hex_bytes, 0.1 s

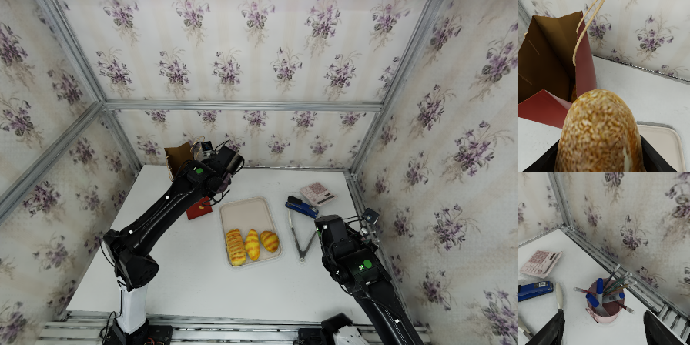R 297 595 312, 64 46 62, 70 0 -71, 70. L -161 577 528, -28 62 74, 94 3 33, 55. Camera 873, 1 73 68, 100 -1 0

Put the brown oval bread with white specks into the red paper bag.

80080080080080080044283179A81981280F7FC7AB
